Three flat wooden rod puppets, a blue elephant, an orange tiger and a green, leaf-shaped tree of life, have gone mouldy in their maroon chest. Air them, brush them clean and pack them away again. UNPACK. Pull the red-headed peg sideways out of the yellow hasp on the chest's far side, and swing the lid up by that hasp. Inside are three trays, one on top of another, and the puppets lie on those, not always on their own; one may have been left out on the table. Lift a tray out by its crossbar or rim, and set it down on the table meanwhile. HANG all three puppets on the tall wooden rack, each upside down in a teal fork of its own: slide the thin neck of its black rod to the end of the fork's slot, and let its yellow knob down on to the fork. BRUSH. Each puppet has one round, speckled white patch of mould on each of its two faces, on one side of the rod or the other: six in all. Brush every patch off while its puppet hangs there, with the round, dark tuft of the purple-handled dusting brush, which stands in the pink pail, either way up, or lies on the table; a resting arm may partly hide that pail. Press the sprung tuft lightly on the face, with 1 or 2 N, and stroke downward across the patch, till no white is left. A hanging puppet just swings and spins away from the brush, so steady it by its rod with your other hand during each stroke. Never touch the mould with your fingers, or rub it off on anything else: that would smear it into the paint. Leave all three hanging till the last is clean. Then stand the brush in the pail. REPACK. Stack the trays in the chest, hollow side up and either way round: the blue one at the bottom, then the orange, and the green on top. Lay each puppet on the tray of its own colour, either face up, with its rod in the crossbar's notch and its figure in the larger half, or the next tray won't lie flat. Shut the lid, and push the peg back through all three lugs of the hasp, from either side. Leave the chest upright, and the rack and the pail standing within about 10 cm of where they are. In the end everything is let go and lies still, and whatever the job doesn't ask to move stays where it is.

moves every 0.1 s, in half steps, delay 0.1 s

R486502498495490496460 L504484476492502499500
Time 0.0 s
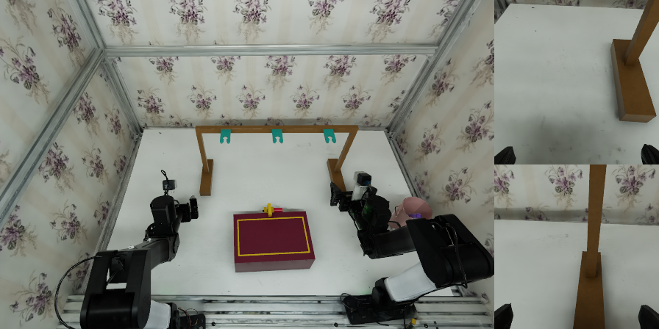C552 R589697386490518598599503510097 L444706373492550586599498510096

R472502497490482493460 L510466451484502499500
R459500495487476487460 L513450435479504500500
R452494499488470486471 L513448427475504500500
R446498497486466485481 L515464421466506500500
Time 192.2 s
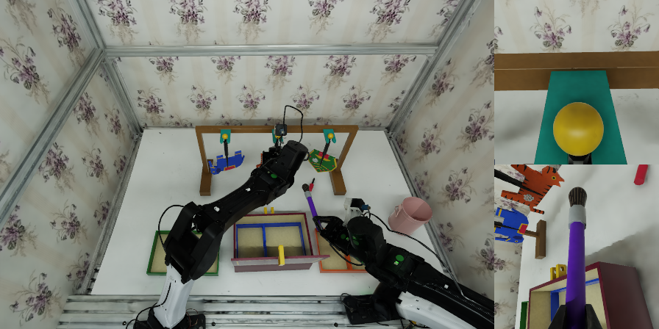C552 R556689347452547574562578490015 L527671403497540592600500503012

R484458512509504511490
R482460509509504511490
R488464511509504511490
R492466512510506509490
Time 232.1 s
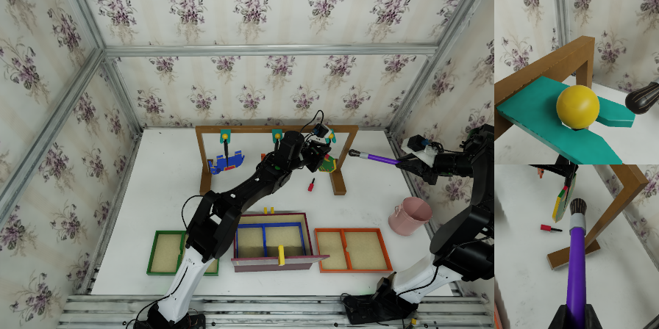C552 R615659378441561554547472584015 L570671403581521555556500417012

R455490458492548518490 L489500501492448504490
R459494464491550520490 L487502500492462504490
R461496464491552520490 L486504498492476504490
R463494465494552519490 L485506495492488504490
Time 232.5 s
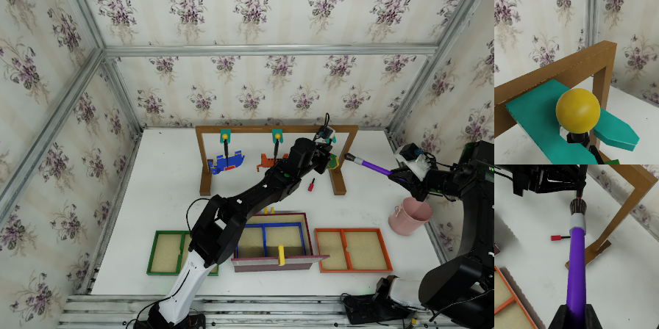C552 R606658367450559563567481571015 L571670404568520570572500430012

R466494468496554520490 L485506493492492504490
R469496471498554520490 L485506493492494506490
R473498474497556522490 L487504494490496505490
R476498476500558525490 L487504494492496506490
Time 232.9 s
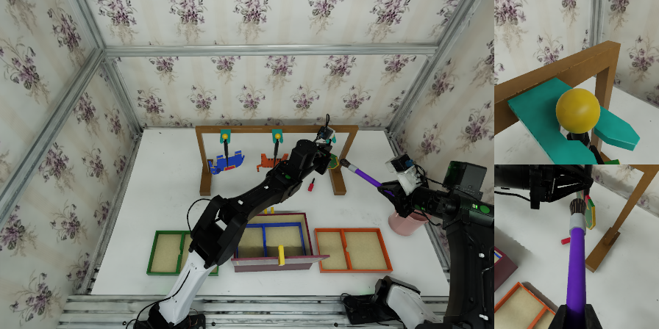C552 R596660357459558571583491555015 L570670404566520572574500432012

R481498475502560526490 L492504493492498504490
R488500477503560528490 L496500494
R494498479505560531490 L495500496
R503508484503562535490 L495500496
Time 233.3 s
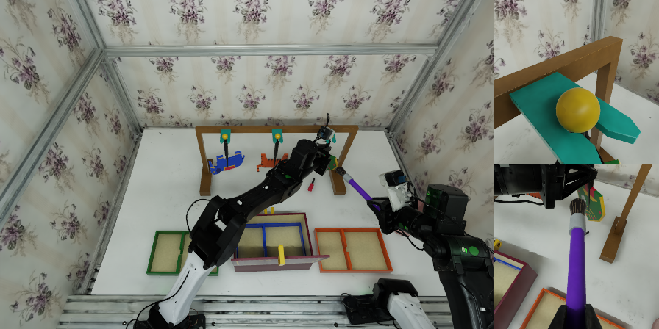C552 R588663347467556576593502538015 L570671404565522572574499433012

R505510485507562536490 L495500496
R507510492509564538490 L497500497
R509510499510566541490 L497500495
R511512512511570544490 L497500495
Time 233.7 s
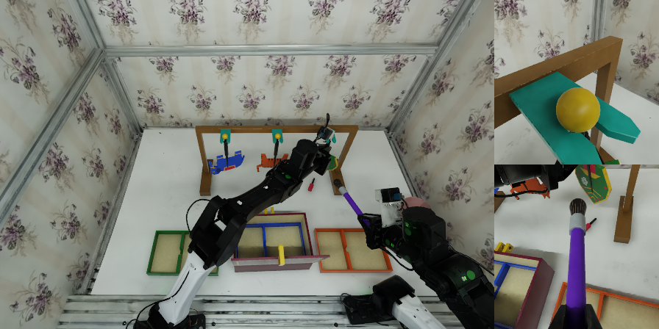C552 R582670339472555578596518522015 L570671404565522572574499433012

R510514520515572545490 L497500497
R506514527517570543490 L495500496
R501506530522566543490 L497500497
R496496532523558539490 L497500495
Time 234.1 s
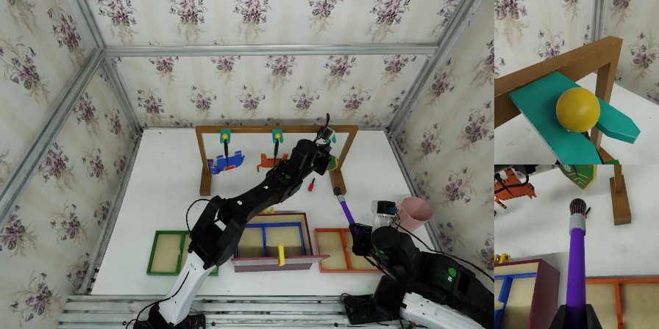C552 R579679337481554582595532501015 L570671404565522572574499433012

R493490529524550535490 L497500497
R493482527524542531490 L497500497
R492482525523534526490 L497500497
R493480521522530524490 L497500495
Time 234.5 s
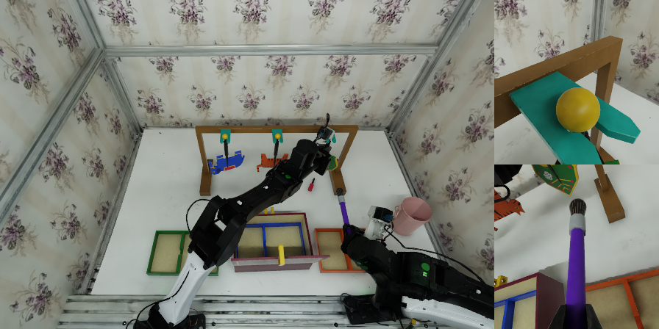C552 R576684339491550586590542485015 L570671404565522572574499433012

R492482518521524519490 L497500497
R491482516520520517490 L497500497
R491484516518520514490 L497500497
R491486514517518512490 L497500495
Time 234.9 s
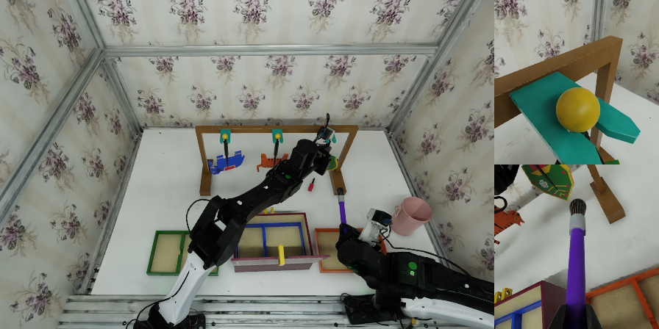C552 R574685340494547588585549479015 L570671404565522572574499433012

R494482513516516509490 L497500495
R498478512517512507490 L497500497
R501476511515510505490 L497500497
R503476511516508503490 L497500497
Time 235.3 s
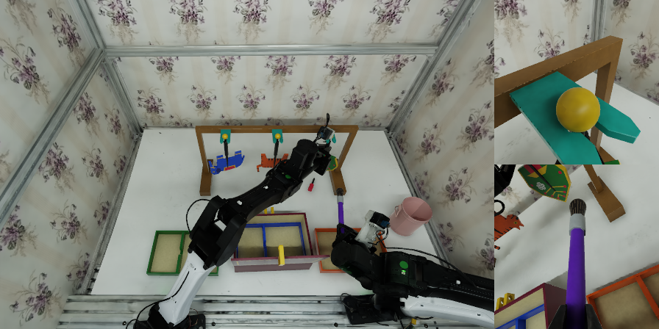C552 R573686340496546589582552476015 L570671404565522572574499433012

R503476511514506502490 L497500497
R501476511515506500490 L497500497
R501480509513506500490 L497500495
R502484507509504499490 L497500495
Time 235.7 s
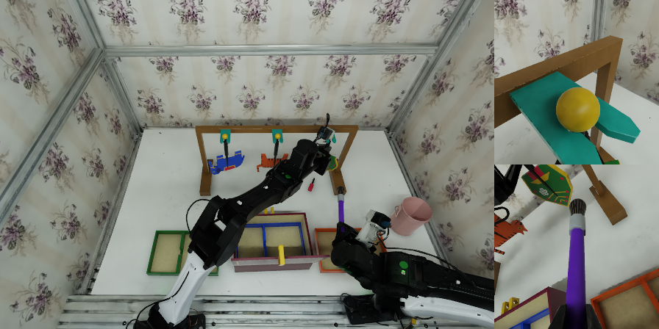C552 R573685341497544590580555476015 L570671404565523572574499433012

R503490505507502498490 L497500495
R501494503 L497500497
L497500497
L497500497
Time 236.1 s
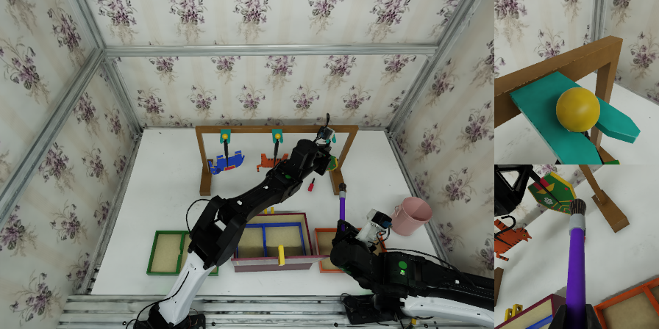C552 R573683342499540592580555477015 L570671404565523572574499433012

L497500497
L497500495
L497500495
R488506524499494502490 L497500495
R476508549499490504490 L497500497
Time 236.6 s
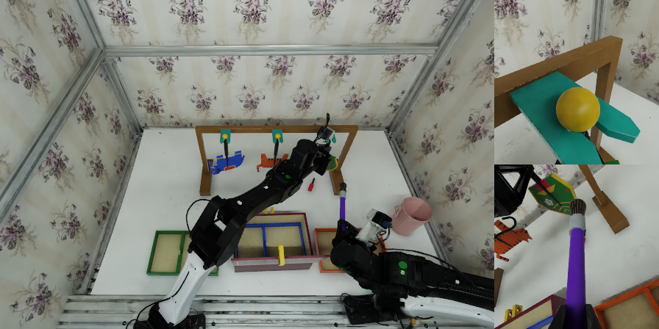C552 R573683342499539592581555478015 L570671404565523572574499433012

R461510569499484508490 L497500497
R439502577501474511490 L497500497
R423498576504468514490 L497500497
R423492570506466514490 L497500495
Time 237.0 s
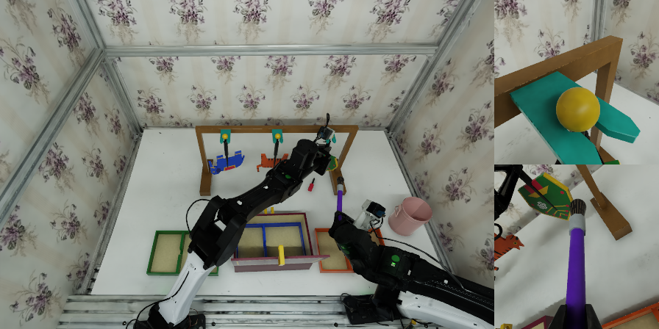C552 R573687352500541591581553476015 L570671404565523572574499433012

R430484555507470517490 L497500495
R442478549509474518490 L497500495
R452478543507478517490 L497500497
R462476540508482515490 L497500497
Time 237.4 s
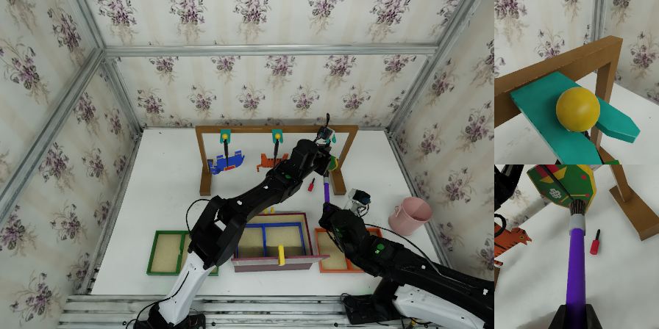C552 R567689360491542590582554483015 L570671404565523572574499433012

R466476527506484514490 L497500497
R471472524506488513490 L497500495
R476470524506490513490 L497500495
R481470527506492513490 L497500497
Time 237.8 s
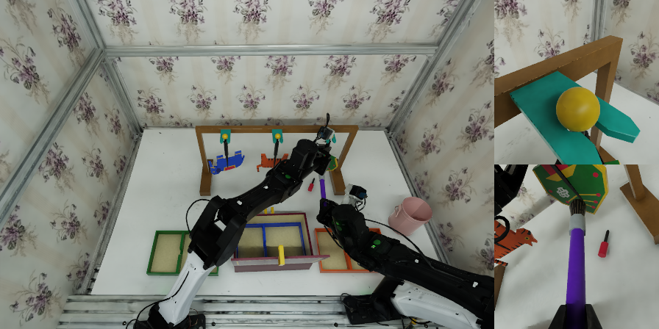C552 R565690364487542590582555486015 L570671404565523572574499433012

R481468527506492513490
R480464529506492513490
R478462531508492513490 L499500496
R477462526508492513490 L499500496
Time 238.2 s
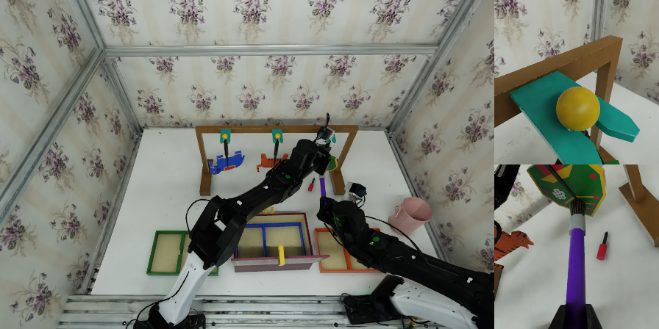C552 R565691366487543589582555485015 L570671404565523572574499433012

R479462520509492511490
R481458519509494511490
R482458517509496511490
R482460517508496513490
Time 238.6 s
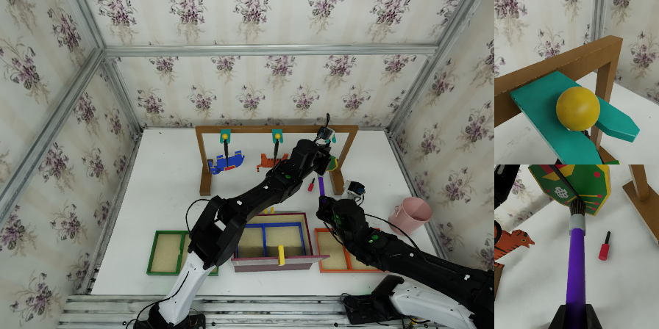C552 R565691367486544589583555486015 L570671404565523572574499433012

R484462516509496511490
R487468515507498511490
R491478510506498508490
R496484507504500506490
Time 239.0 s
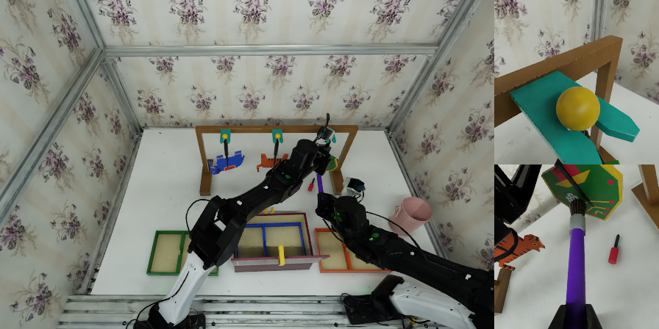C552 R563688368483541589581558489015 L570671404565523572574499433012

R499488504505500504490
R501490504
R501490504
R503494503
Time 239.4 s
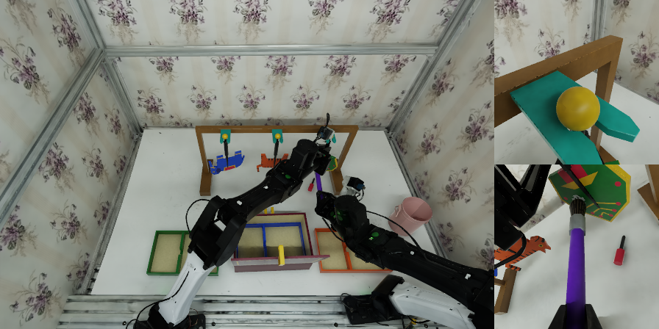C552 R562687369481540590580560491015 L570671404565523572575499433012

R506500502
R506500502
R506500502
R506500502
R504500501
R504500499
R506502500
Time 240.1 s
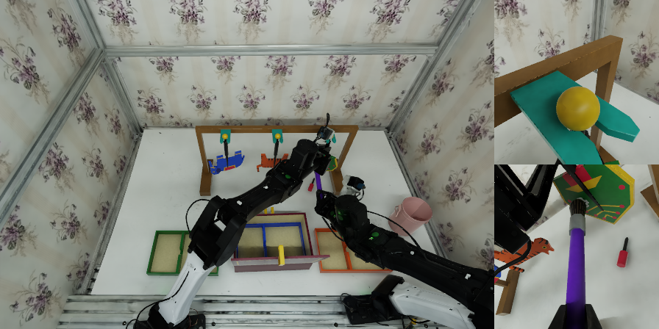C552 R562686369480538590579560492015 L570671404565523572575499433012

R506506500
R507506498
R507506498
R507506498
R507506498
R505506497
R504506501
R501504504
R499502508
R496502511
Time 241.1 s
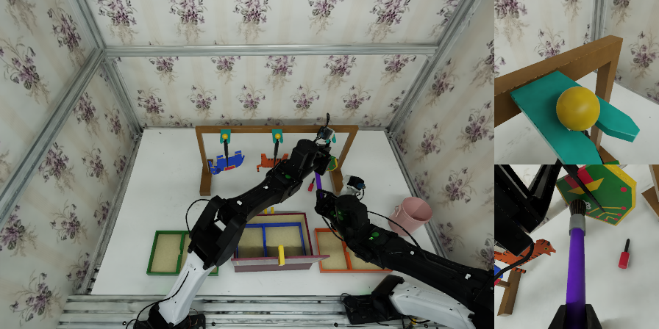C552 R562686369480538590579560492015 L570671404565523572575499433012

R497500510
R498498508
R498498506
R498498506
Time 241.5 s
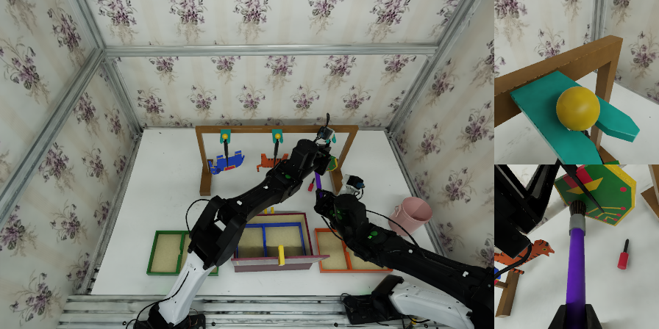C552 R562686370481538590580560491015 L570671404565523572575499433012

R498498506
R498498506
hold
hold
hold
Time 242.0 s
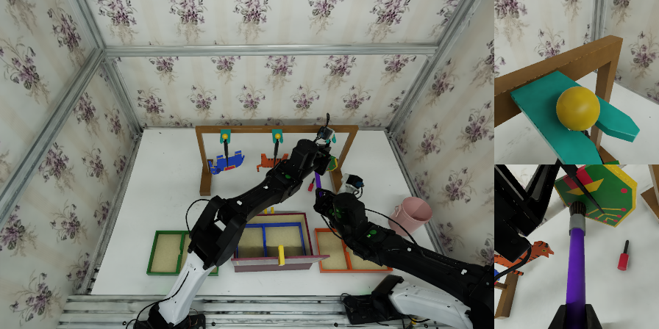C552 R561686370481539590580560491015 L570671404565523572575499433012

hold
R498504499
R499508497500502500490
R501514498498502499490
R501520496
R502526494497500497490
R502530492495500496490
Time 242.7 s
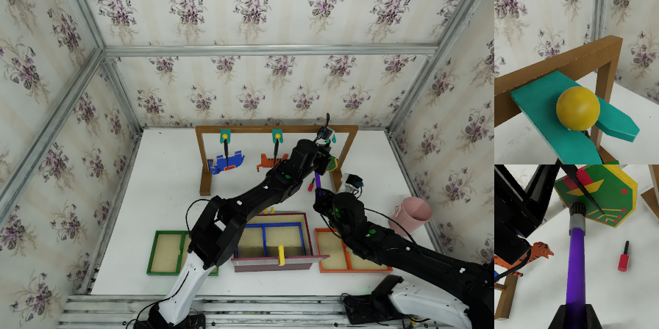C552 R561686371482539590580560491015 L570671404565523572575499433012

R504536489493500496490
R504542487491500495490
R505548485491498495490
R507556483490498493490
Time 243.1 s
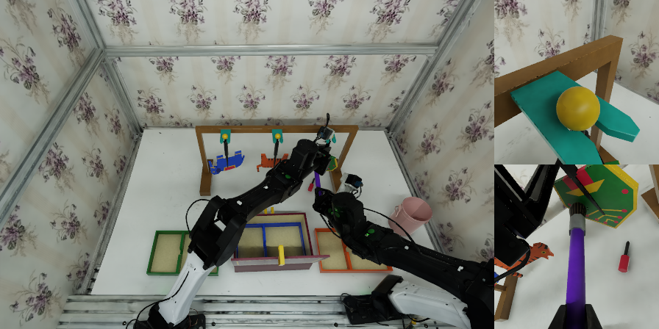C552 R561686371482538591580560491015 L570671404565523572575499433012

R507558471488498492490
R507560458486498491490
R515544440488502492490
R522524425492506493490
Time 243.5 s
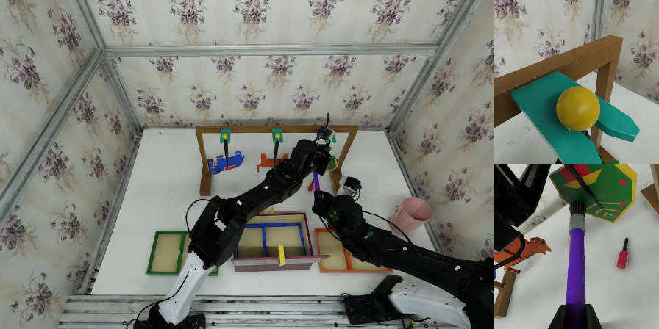C552 R561689370482539591580559491015 L570671404565523572575499433012

R528508414495508496490
R526502412495508496490
R531520411488508492490
R533538418482506486490
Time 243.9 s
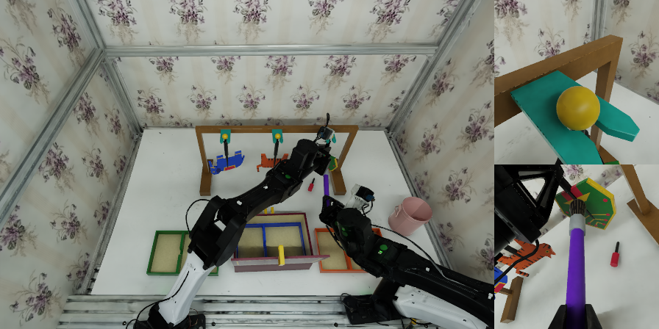C552 R565681360488533594577562488015 L569671404565523572575499433012

R532544428480504485490
R523540449482502486490
R517532455485500489490
R511532459485498489490
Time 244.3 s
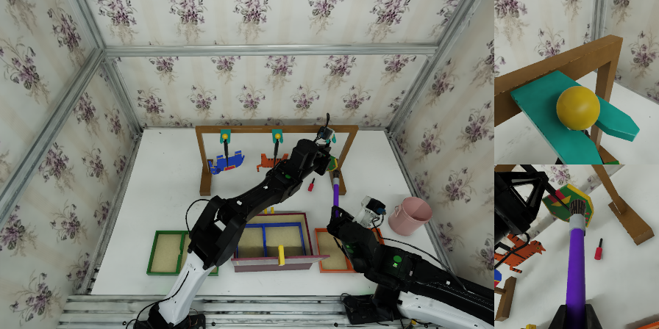C552 R570681351495535594578560482015 L569671403565523572575499433012

R507528458488496492490
R508526463487496494490
R507526465487494494490
R507524466487494494490
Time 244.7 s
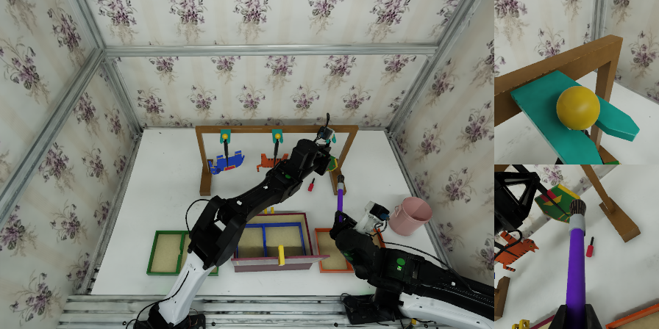C552 R572681348498536593578558479015 L569671403565523572575499433012

R504524468487494494490
R504526468488494492490
R505526472490494493490
R503528478490494493490
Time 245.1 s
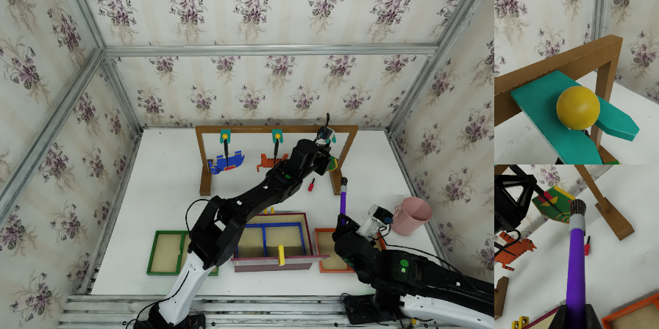C552 R574681345500537593578558477015 L569671403565523572575499433012

R502528482490492493490
R497526484490492493490
R495524484490490493490
R492524485489490494490
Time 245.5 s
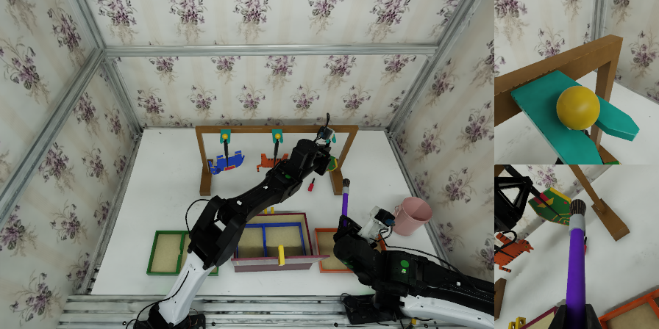C552 R575681344501537593578558476015 L569671403565523572575499433012

R494522487491490495490
R495518490493492496490
R496516492492494498490
R497514495494496498490
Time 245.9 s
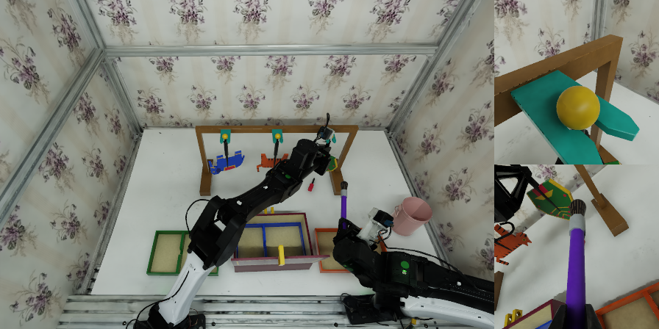C552 R574683343499539592580556477015 L569671403565523572575499433012

R499510497
R500506500
R502504501
hold
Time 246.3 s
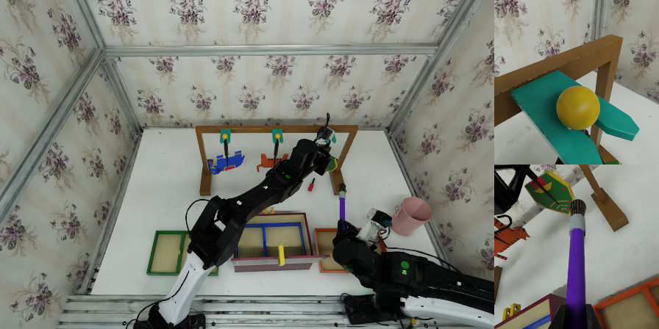C552 R574684342498541591580555477015 L569671403565523572575499433012

hold
hold
hold
hold
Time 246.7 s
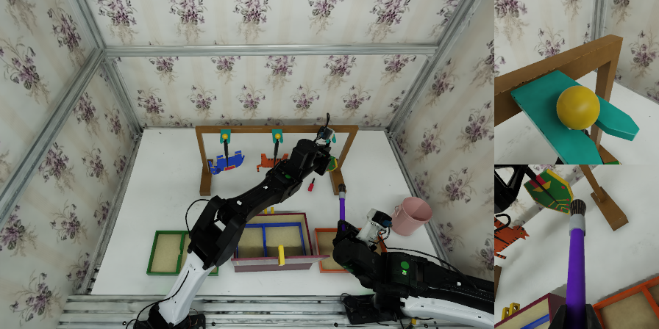C552 R574684342498542591580555477015 L569671403565523572575499433012

hold
L499500497499488502490
L498500499499476502490
L493500502499466502490
L492500504500460500490
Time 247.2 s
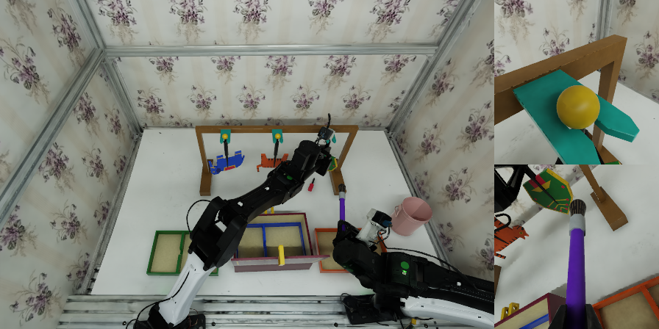C552 R574684342498542591581554477015 L569671403560523576578499438012

L494500504500470500490
L496500505500480500490
L498500508500490500490
L499500510501494498490
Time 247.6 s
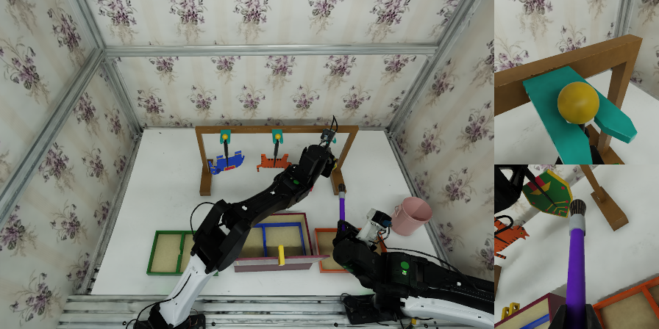C552 R574684342497542591581555477015 L568671403550524583585500448012

L501500509
L501498509
L501500509
L501500509
R518488508494510511490 L501498509503496499535
R536476514489522520490 L501498509503496499535
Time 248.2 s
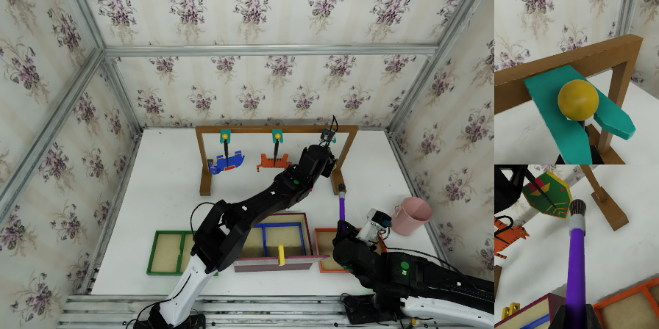C552 R574684342498542591580555477015 L568671403549525583586500449017

R547468517486528529490 L488490484503498497525
R541460515485528533490 L478476457506500496500
R529472507487518527490 L476472450506502496500
R524478504486514525490 L465440447507500490500
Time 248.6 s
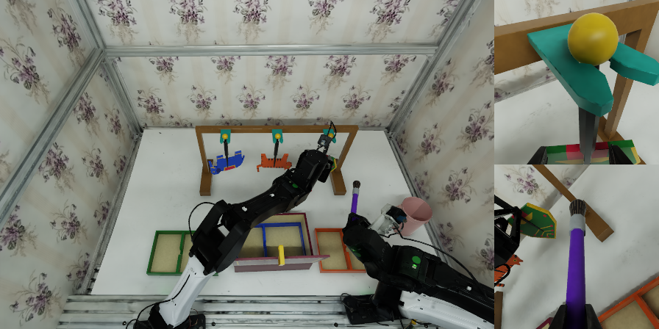C552 R582680346507545589568563462015 L565678400546532583587502451046

R523480501483514526490 L453416451509498486500
R526474504485516527490 L440418451507496485500
R524472504486516529490 L434426456502494488500
R520476502485516527490 L428440462499492489500
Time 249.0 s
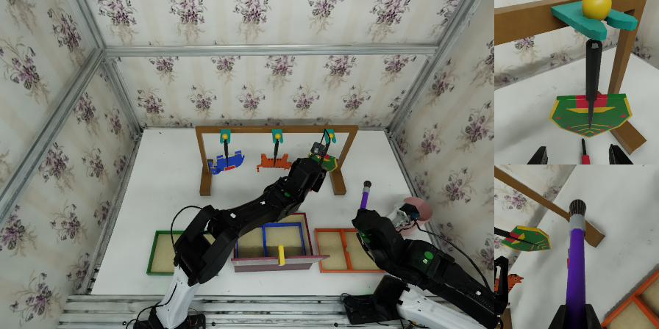C552 R587676347512551585556567452015 L557676391544535583588502453046

R520478502485516527490 L419460465494490494500
R510482501489510522490 L433472478495492496500
R510484501489510522490 L428478481495492496500
R512482502488512524490 L425482478492492498500
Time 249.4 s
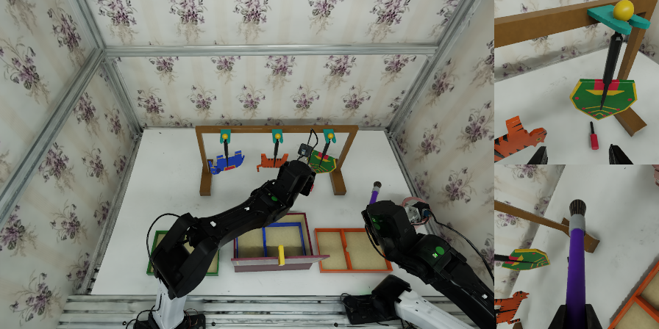C552 R592673348515557581543570443015 L547672385540538583590500456046

R518474504488518525490 L412488467490490499500
R510478503491512522490 L432476476495492496500
R508482501491510522490 L432474476495492496500
R513482500490512524490 L428482475492492498500
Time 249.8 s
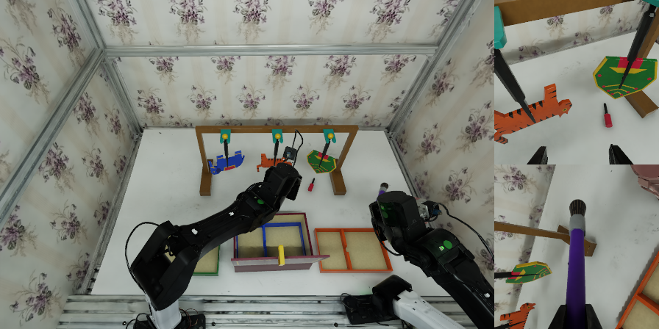C552 R596670349517562577531571437015 L535673380535544582592499461046

R518476504489516526490 L414492468490492499500
R510478503493512523490 L432490476492494498500
R508480502493510523490 L435488473493494496500
R510480501492512525490 L434492470492496498500
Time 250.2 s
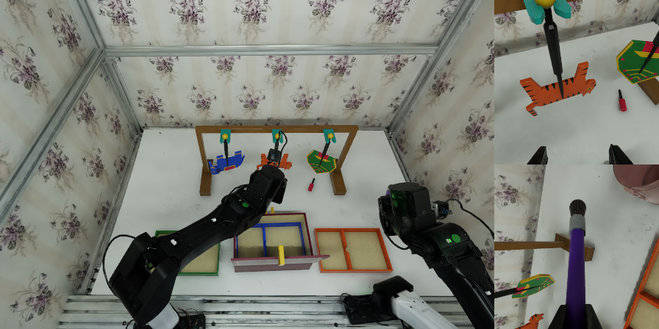C552 R600668350519566573519570431015 L524673376530549582594498467046

R518474504491518527490 L419500463490494499500
R507476504493512523490 L438494471492496498500
R508480502492510525490 L442492471493496496500
R510480501493512527490 L439500468490498497500
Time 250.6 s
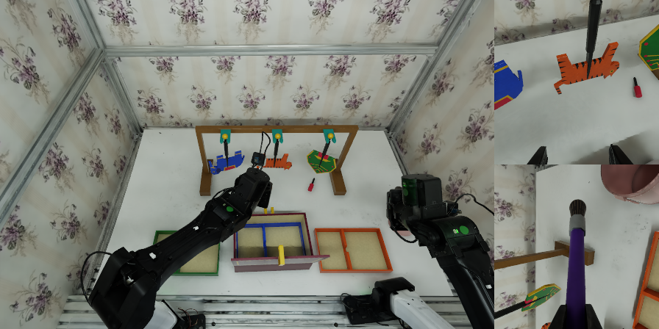C552 R604665351520571568506569427015 L512673371524554581596498472046

R518476504493518529490 L424506461488496498500
R507478504495510523490 L440500470490496497500
R507480504495510523490 L445498468492498498500
R510480501494512525490 L442506464490498497500
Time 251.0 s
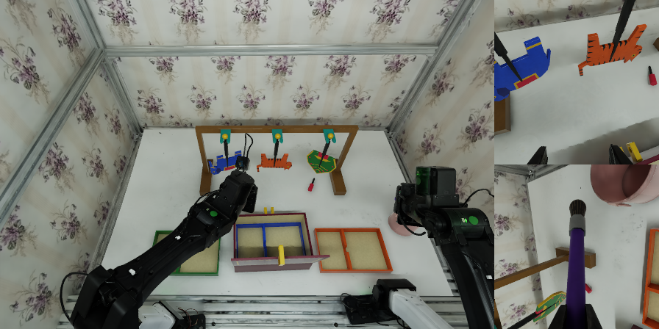C552 R608663351519575564492566425015 L501674366520559579597498477046

R518474504495516528490 L425512459488496498500
R510476503496512524490 L443506467490498497500
R508480502496512526490 L446504466492498498500
R510480501495512528490 L445510463490498499500
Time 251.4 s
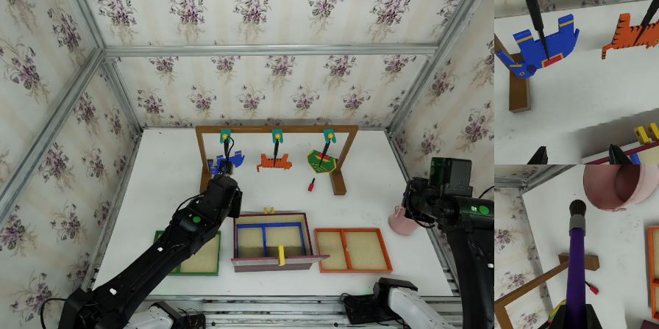C552 R613660352518578559479562424015 L490675361515563576598498482046

R520476504495516530490 L430514456487496500500
R510480503496510524490 L448508466492498499500
R508480502496510526490 L448510464492500499500
R510482503495512528490 L445516461489500501500
